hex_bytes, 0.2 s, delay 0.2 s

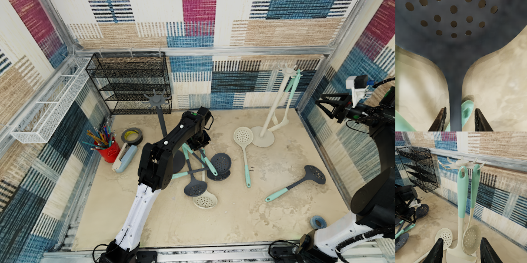R 442 442 497, -69 13 71, 72 1 70, 39. L 5 762 512, 12 99 13, 89 -16 44, 31. Camera 795, -1 78 63, 100 1 0

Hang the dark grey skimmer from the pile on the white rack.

8008008008008008009097FD7FE804800800800B33
